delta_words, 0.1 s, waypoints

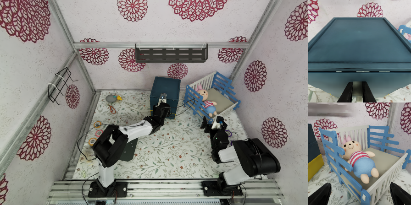R 368 739 478, 14 4 99, 99 1 -14, 94. L 58 695 563, 17 33 93, 98 1 -19, 15. Camera 882, 0 77 64, 100 0 0

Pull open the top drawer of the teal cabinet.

R right 0 L left 9 down 2 near 46 tipaway 0 close 6
